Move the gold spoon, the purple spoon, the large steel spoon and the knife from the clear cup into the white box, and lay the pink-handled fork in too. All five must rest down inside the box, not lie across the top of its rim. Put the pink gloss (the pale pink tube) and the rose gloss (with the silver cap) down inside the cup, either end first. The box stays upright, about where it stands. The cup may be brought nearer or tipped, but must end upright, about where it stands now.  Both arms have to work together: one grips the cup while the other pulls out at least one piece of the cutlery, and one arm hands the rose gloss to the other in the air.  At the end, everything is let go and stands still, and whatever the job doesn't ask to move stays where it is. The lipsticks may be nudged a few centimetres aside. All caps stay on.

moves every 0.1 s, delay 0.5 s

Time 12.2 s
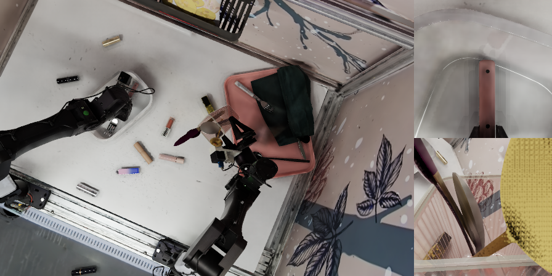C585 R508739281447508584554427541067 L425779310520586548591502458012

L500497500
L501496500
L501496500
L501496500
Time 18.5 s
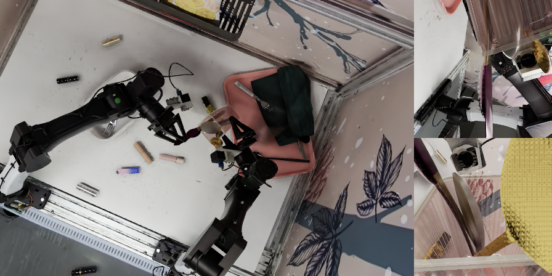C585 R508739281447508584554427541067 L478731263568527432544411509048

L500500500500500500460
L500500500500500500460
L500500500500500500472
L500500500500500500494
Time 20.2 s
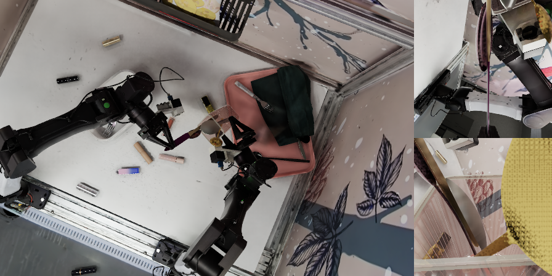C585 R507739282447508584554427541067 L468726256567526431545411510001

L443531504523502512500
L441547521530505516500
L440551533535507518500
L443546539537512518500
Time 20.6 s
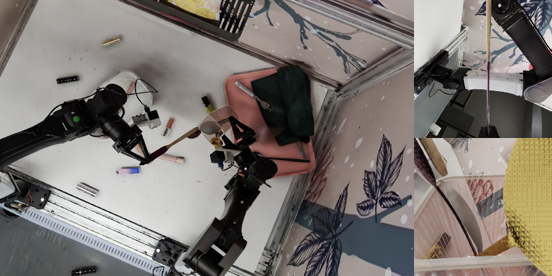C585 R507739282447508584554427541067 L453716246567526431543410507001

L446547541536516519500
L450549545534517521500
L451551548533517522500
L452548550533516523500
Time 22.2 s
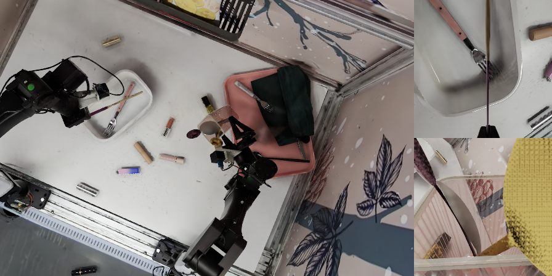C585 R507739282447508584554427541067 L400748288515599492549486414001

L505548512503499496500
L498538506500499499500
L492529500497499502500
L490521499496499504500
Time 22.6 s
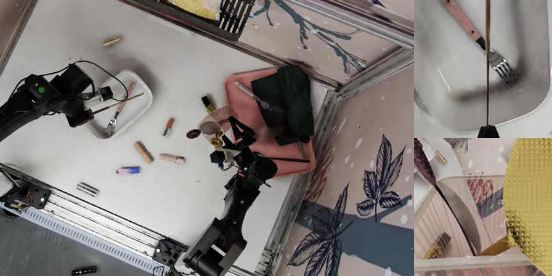C585 R507739282447508584554427541067 L399759291512599497546492412001

L491517499496499504500
L492514500497500504500
L492514500497500505500
L491514500497500505500
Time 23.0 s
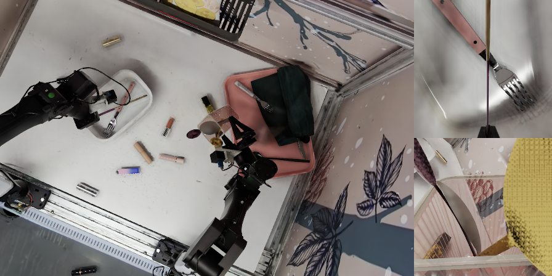C585 R507739282447508584554427541067 L400770292516599499546492411001

L491514500497499505500
L491512499497499505500
L493509499497500504500
L495505499499500503500
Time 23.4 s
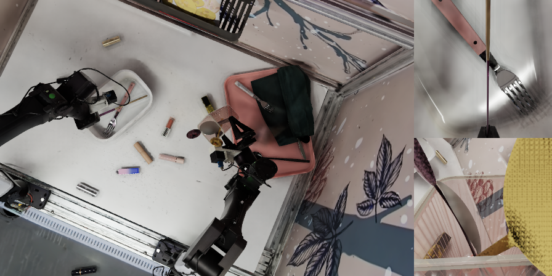C585 R507739282447508584554427541067 L400772292517599499546491412001

L497502500
L497500500
L498499500
hold
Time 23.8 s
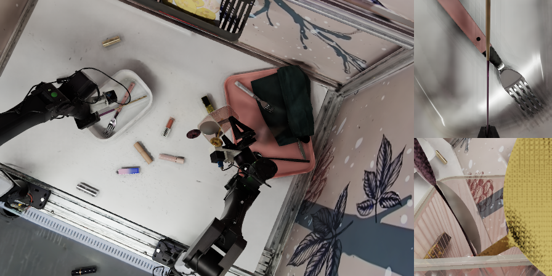C585 R507739282447508584554427541067 L398774292515599497546490412001

hold
hold
hold
hold
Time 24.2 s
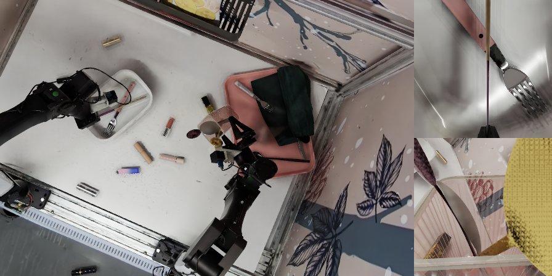C585 R507739282447508584554427541067 L398775292513599497547491412001

R494501503498499501490 L501499500500500499522
R488502505496499501490 L501499500500500499522
R471501510491497502490 L499492498499500500516
R455499515488495502490 L497486496498500501500
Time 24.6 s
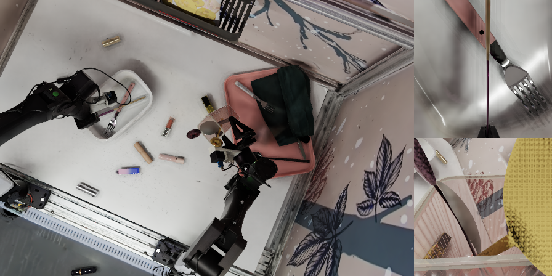C585 R507739282447508584554427541067 L397775292513599496547491412001

R441496519485493501490 L494473497500505499500
R436495521484493500490 L492462500502509496500
R434499520482492498490 L487457505508518490500
R434503518480491497490 L483456508513526485500
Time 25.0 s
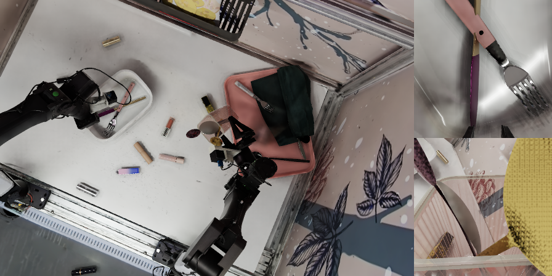C585 R506740282447510584556429544067 L397775292513599496547491412022

R433510515479487495490 L477464507515533481518
R433515512477485494490 L474474504516537480518
R433521510476482492490 L473480503516539480510
R432531509473481492490 L475480503517540479500
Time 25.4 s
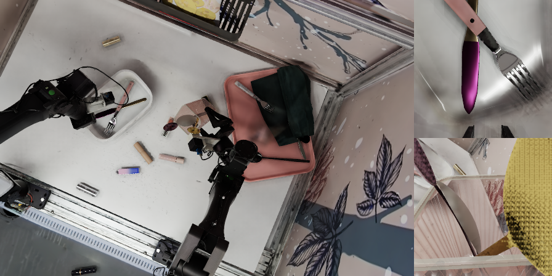C585 R484737289438522576551438559067 L394769292513599496541491409022

R433541504471479491490 L478479503516537479500
R434545500470478490490 L480480501515534480500
R442548496474477486490 L487485499511525485500
R450551492478476483490 L492489497507518489500
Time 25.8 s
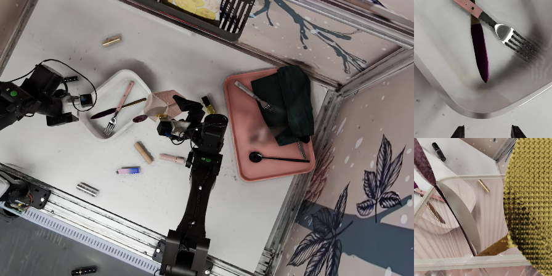C585 R462732297430536561537445575067 L383760295528596503513499401039

R465553492487481478490 L499492496503509492500
R476552495495485474490 L501495496500503495500
R488542498504492471490 L503495496500500496500
R495529507512497470490 L504496495499499496500
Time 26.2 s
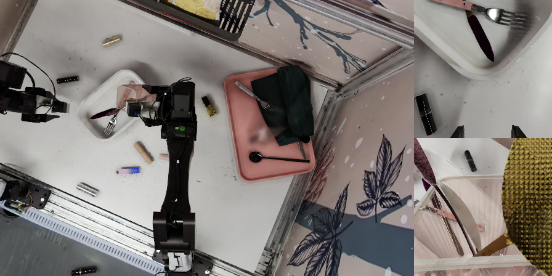C585 R444737303424552540517458589067 L375756299542591506490511401040

R497520507515499470490 L504496496499499496500
R498511506517501469490 L504495496499499496500
R496496504519500470490 L504495496499499496500
R495484505521500470490 L504495496499499496500
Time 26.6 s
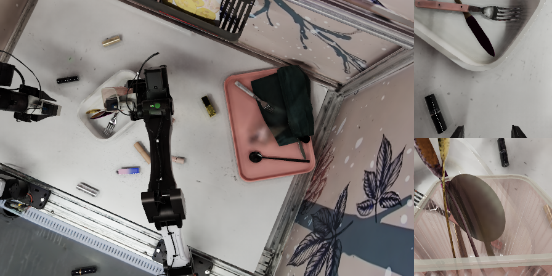C585 R430749305435573523491463592067 L373755301546589506482516403040

R494480505522499471490 L504496497499499497500
R496483504521500470490 L503497498
R498487502518500470490 L502499498
R498488501517500470490
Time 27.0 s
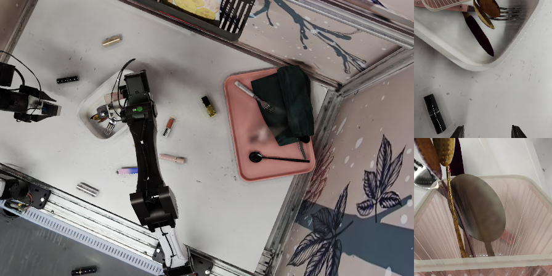C585 R428758304457586528480460589067 L373755300546589506482516403040

R500486501516500472490
R501483500515500473490
R501479501515500474490
R501477502515501474490
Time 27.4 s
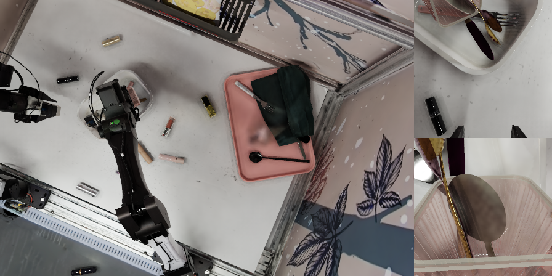C585 R424756303481588543466453581067 L374754300549587506482516403040

R503480503514500476490
R504482503512500478490
R507486505510500482490
R509488506509500484490
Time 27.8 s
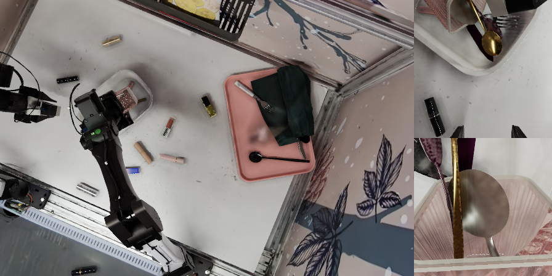C585 R421756301505584555451454574067 L374754299549587505483515403040

R511491506507500486490
R511493506506500487490
R513493508504499490490
R516494509503499492490
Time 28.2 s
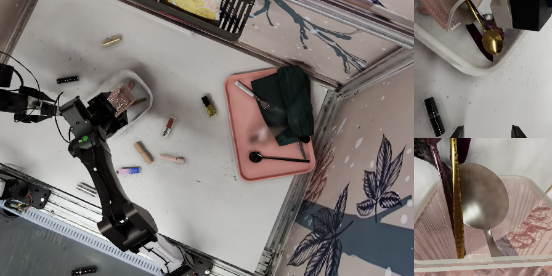C585 R421752301519575563442457569067 L374754299549587505483515403040

R522495511501500494490
R527495512500500495490
R532492513500501496490
R530489513499500497490
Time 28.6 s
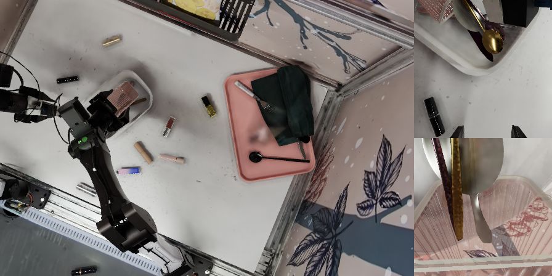C585 R423751303526570567438459567067 L374754299549587505483515403040

R527483511498499498490
R525477510498499499490
R523471508497499500490
R521470506496499500490
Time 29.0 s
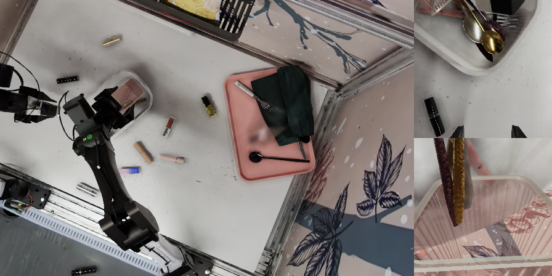C585 R430752306529570566438462568067 L374754299549587505483515403040

R516473505498499500490
R512478505500499499490
R506491501
R503496500498498498490
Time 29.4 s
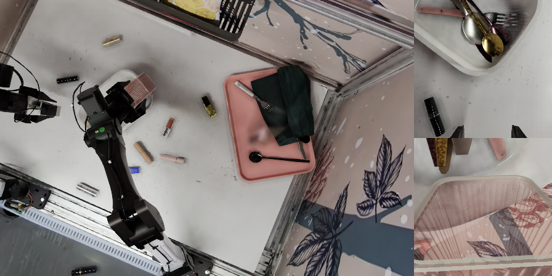C585 R439747310530571564440462570067 L374754299549587505483515403040

R501497499498498498490
R500497500
R501498500
hold
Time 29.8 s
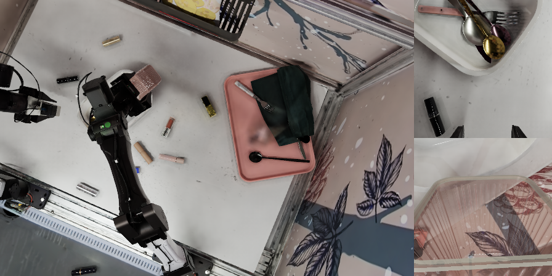C585 R443740313529570565442460570067 L374754299549587505483515403040

hold
hold
hold
hold
